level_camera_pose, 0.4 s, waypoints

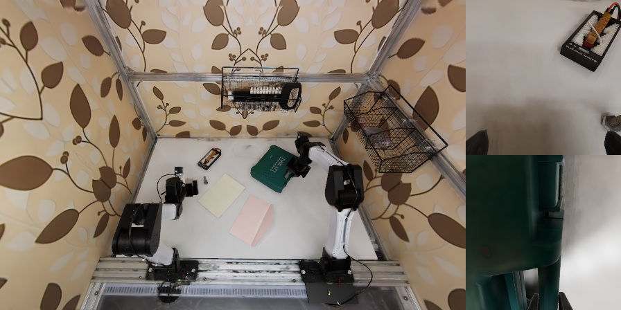R 308 852 562, -15 98 11, 78 18 -60, 15. L -233 831 502, 5 54 84, 100 -9 0, 94. Camera 893, 0 77 63, 100 0 0
R577713390485598511578518440015 L442708376505554584600491500094

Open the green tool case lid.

R577710391494600504579508439000
